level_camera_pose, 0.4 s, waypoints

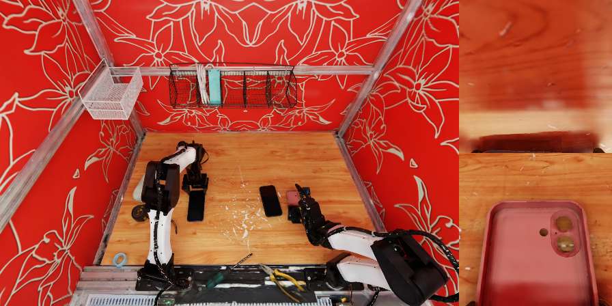R 299 862 408, 0 66 75, 100 0 1, 75. L -152 863 484, 4 98 -22, 100 -3 2, 71. Camera 879, 0 77 64, 100 0 0
R575716352500566575600500501075 L462716371504598478600497502071

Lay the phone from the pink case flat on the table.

R575715352500566575600500500093 L462716371503598478600497501093
